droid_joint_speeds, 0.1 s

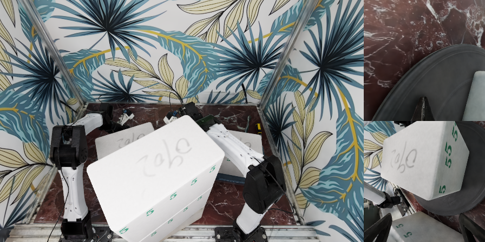R joints 32 97 86 -46 -37 18, 299 7 217, 2 74 -67, 44 -61 -66, 94. L joints 1 131 97 -41 38 25, 481 206 34, 19 -61 -77, -54 -72 44, 0. Camera -109 -55 877, 63 -1 -78, 0 -100 2

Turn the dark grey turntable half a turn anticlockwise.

[0.00, 0.00, 0.00, 0.00, 0.00, 0.00, 0.00, 0.26, -0.26, -0.39, 0.13, -0.07, 0.29, 1.00]
